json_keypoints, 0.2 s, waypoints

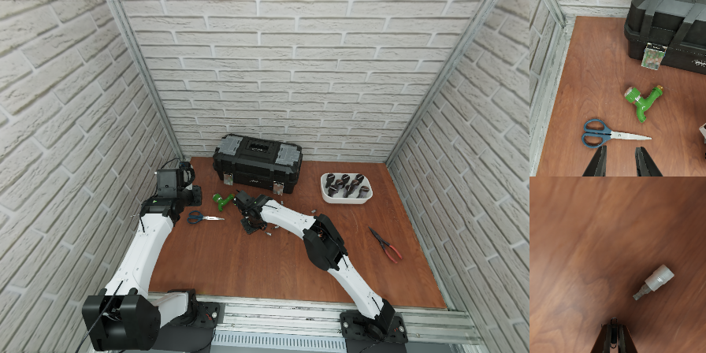R 334 120 14, 19 14 -97, 59 -81 0, 9. L 350 333 234, 71 6 -70, 7 -100 -1, 21. Camera -93 37 870, 64 5 -77, 6 -100 -1
{"right": {"points": [310.9, 103.5, 130.5, 325.2, 131.9, 13.9, 342.5, 108.2, 13.9]}, "left": {"points": [263.8, 325.8, 317.5, 351.0, 312.5, 233.6, 348.0, 353.1, 233.9]}}

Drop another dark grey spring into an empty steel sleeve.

{"right": {"points": [312.3, 104.4, 130.8, 328.1, 128.9, 14.0, 339.9, 112.8, 13.9]}, "left": {"points": [263.8, 325.4, 317.2, 351.2, 311.8, 233.5, 348.1, 352.9, 233.7]}}
